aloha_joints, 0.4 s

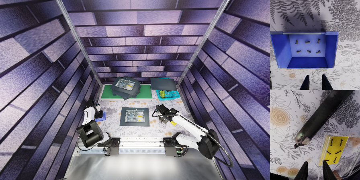R joints 33 68 45 -61 16 -16, 191 -236 99, 24 -17 -96, 70 -65 29, 26. L joints 31 81 53 -58 3 19, 213 424 90, 10 2 -99, 19 -98 0, 21. Camera -99 47 920, 63 1 -78, 0 -100 -2
[0.534, 1.406, 0.930, -1.014, 0.045, 0.334, 0.22, 0.583, 1.192, 0.792, -1.061, 0.276, -0.278, 0.27]

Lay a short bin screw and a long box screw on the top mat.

[0.534, 1.406, 0.930, -1.014, 0.045, 0.334, 0.22, 0.210, 1.270, 0.859, -1.073, 0.074, -0.606, 0.27]
